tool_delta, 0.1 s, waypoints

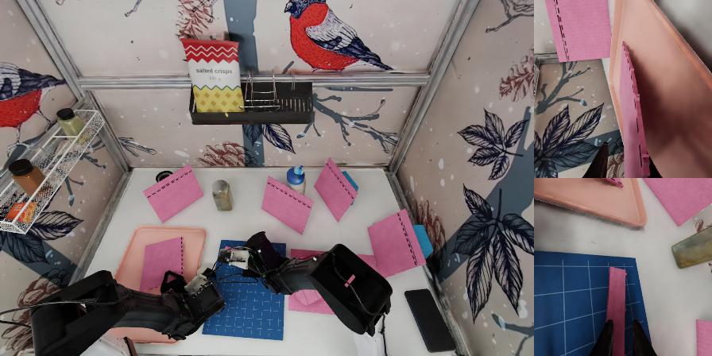R -99 837 424, -56 60 57, 21 -56 80, 19. L -308 818 338, -53 32 79, 15 95 -28, 26. Camera 875, -1 74 67, 100 2 0

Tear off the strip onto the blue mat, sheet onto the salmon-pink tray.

R514519452500498500501 L487507503494497510501
